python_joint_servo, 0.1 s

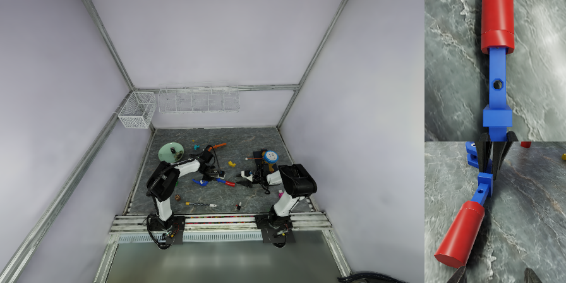R joints 3 101 23 19 -68 -61, 244 -133 28, 14 94 -32, 99 -13 7, 43. L joints -36 106 63 -32 28 69, 251 22 29, -12 -52 -84, -95 31 -6, 12. Camera -108 38 889, 62 0 -78, -2 -100 -1
right.servo_j([0.055, 1.763, 0.409, 0.324, -1.192, -1.058])
right.gripper.move(0.043)
left.servo_j([-0.623, 1.857, 1.105, -0.554, 0.495, 1.213])
left.gripper.move(0.012)

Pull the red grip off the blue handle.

right.servo_j([0.111, 1.667, 0.394, 0.215, -1.035, -0.960])
right.gripper.move(0.044)
left.servo_j([-0.627, 1.912, 1.164, -0.524, 0.528, 1.103])
left.gripper.move(0.000)
